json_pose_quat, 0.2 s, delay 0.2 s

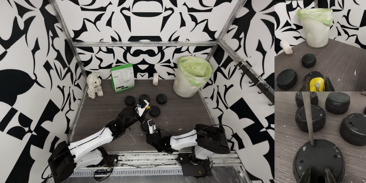R 201 -13 57, 84 27 -48, 32 -95 2, 22. L 242 9 269, 62 -77 -15, -79 -62 -5, 22. Camera -129 98 898, 63 -3 -78, -2 -100 2
{"right": {"position": [0.201, -0.013, 0.057], "rotation": [0.073, -0.847, -0.144, -0.506], "gripper": 0.022}, "left": {"position": [0.242, 0.009, 0.269], "rotation": [0.266, 0.675, -0.348, 0.593], "gripper": 0.022}}

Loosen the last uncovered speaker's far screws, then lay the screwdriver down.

{"right": {"position": [0.196, -0.023, 0.041], "rotation": [0.053, -0.857, -0.172, -0.484]}, "left": {"position": [0.254, 0.024, 0.253], "rotation": [0.112, 0.749, -0.194, 0.623], "gripper": 0.000}}
